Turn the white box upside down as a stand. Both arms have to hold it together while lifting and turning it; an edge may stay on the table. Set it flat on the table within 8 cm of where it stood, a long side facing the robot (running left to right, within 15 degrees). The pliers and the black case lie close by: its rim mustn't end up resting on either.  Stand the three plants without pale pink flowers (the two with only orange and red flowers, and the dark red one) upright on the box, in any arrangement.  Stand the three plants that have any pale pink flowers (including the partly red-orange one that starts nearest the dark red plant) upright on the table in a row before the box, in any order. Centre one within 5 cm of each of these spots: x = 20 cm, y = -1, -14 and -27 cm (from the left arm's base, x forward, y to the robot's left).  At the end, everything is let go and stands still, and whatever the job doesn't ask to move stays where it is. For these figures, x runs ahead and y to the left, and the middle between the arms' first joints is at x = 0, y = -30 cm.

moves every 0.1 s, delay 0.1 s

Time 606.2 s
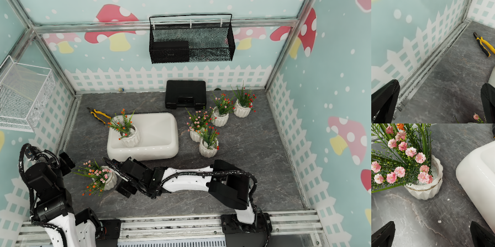C555 R442713330433566533543498590091 L377683338444537574580502560091

R544486505501515504500
R545488505501515504500
R546490506501515503500
R547491508501515503500
R547492510501516503500
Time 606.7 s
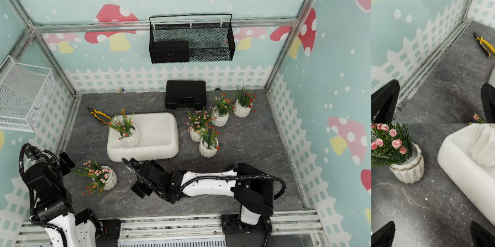C555 R456710330436565542554499584091 L377683338444537574580502560091

R549494510501516502500
R550495512501516501500
R552497513500516500500
R553499513500516500500
R554502512500515499500
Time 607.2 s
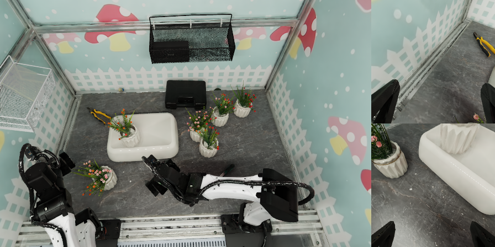C555 R474706333441562552566500575091 L377683338444537574580502560091

R555503512500515498500
R554504512499515498500
R554504512499514498500
R554505511499514498500
R554506510499514497500
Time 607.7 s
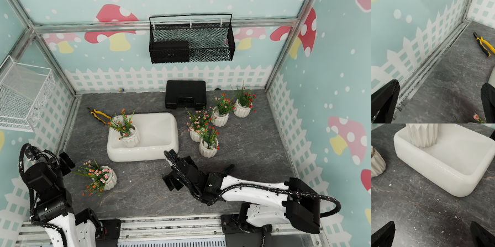C555 R492704338448561560576501565091 L377683338444537574580502560091

R553506510499513497500
R553507510499513497500
R553508510498512497500
R551508509498511496500
R548508508497509496500
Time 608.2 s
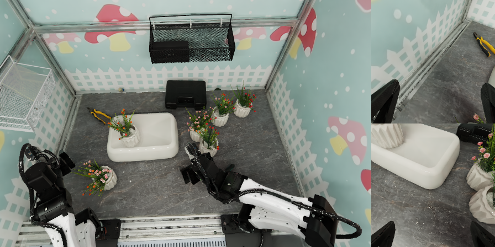C555 R509702344457559568585502553091 L377683338444537574580502560091

R547509506497507496500
R546511506497507496500
R544511505497506496500
R528512501496502496500
R524511500496501497500
